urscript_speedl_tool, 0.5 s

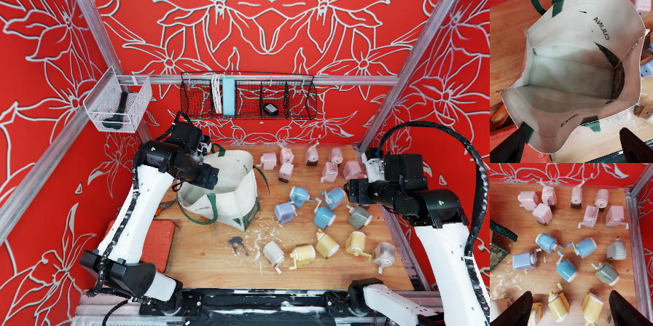R 347 557 389, -5 73 68, 100 0 7, 75. L -135 574 436, 16 89 43, 94 -1 -33, 91. Camera 880, 0 76 65, 100 0 0

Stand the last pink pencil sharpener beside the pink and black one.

halt
